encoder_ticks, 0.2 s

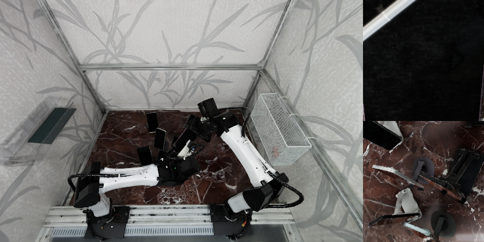R joints 27 85 96 -66 -9 53, 312 -119 300, 43 40 -81, -27 -79 -54, 93. L joints -74 100 76 -27 -62 -12, 252 -52 225, 93 -5 -37, -26 -80 -54, 71. Camera -123 -57 890, 64 -1 -76, -1 -100 0
2352,3012,3142,1293,1945,2649,93,1201,3182,2914,1739,1346,1913,71

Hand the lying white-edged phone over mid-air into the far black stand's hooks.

2362,3021,3111,1318,1937,2653,94,1201,3182,2914,1739,1348,1913,56
